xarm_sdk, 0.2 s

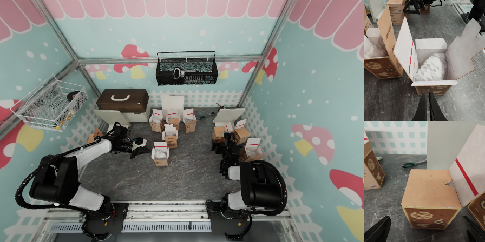R 365 -326 82, 95 4 -32, 4 -100 0, 92. L 275 117 115, 1 -89 -46, -100 0 -2, 2. Camera -55 -76 795, 63 0 -77, 0 -100 0
right.set_servo_cartesian([365.1, -325.5, 82.2, -179.7, -71.1, 1.9])
right.set_gripper_position(839)
left.set_servo_cartesian([275.0, 117.1, 115.3, -177.3, -62.6, -92.6])
left.set_gripper_position(20)

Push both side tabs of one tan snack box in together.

right.set_servo_cartesian([327.7, -312.8, 79.3, -177.4, -66.8, 6.2])
right.set_gripper_position(813)
left.set_servo_cartesian([271.2, 120.7, 106.2, -182.3, -59.7, -87.7])
left.set_gripper_position(16)
